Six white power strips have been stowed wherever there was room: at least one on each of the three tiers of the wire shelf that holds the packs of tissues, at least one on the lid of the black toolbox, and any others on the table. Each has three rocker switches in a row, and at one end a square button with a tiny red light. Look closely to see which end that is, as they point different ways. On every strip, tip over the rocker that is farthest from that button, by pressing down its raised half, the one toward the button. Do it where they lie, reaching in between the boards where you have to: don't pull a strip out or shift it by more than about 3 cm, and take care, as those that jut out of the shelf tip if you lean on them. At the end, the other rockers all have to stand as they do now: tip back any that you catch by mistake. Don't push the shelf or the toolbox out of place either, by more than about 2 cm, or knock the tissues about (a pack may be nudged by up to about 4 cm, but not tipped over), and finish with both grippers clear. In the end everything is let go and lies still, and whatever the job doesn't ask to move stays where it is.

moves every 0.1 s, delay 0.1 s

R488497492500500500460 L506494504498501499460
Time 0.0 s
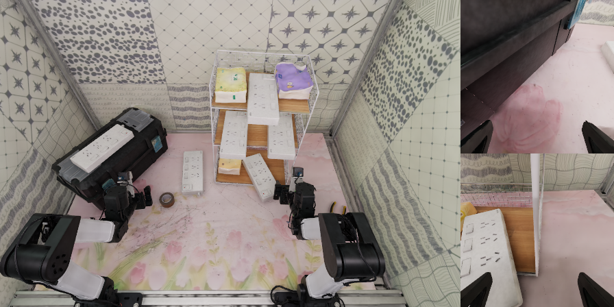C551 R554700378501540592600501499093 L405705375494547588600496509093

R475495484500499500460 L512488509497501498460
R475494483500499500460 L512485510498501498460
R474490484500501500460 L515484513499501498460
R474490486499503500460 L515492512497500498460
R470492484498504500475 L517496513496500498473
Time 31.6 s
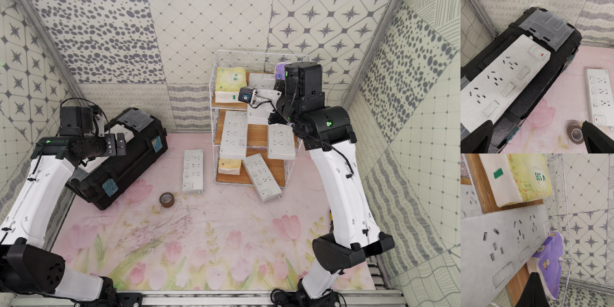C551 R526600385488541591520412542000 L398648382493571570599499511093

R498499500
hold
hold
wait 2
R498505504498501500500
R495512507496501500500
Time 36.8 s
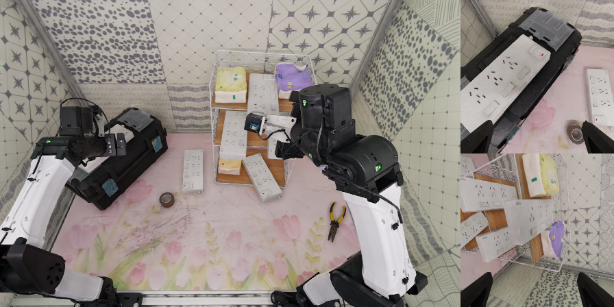C551 R529592355487541590518412543092 L398648382493571570599499511093

R498492505504501501500
R498496504
R499499502
hold
R499501501
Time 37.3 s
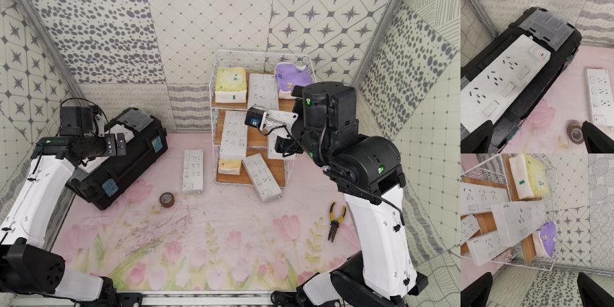C551 R528590356488537592520410539092 L398648382493571570599499511093

R499501501
R499502501
R499502501
hold
hold
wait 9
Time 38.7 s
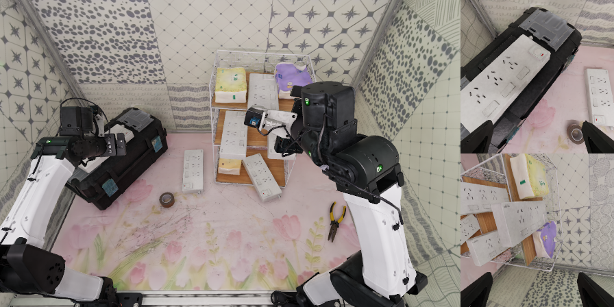C551 R528590356488538592519410540092 L398648382493571570599499511093

hold
hold
hold
hold
hold
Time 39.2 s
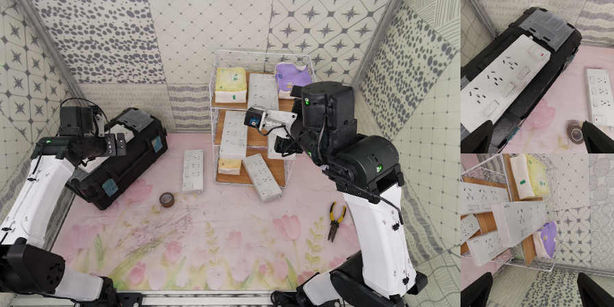C551 R528590356488538592519410540092 L398648382493571570599499511093

done
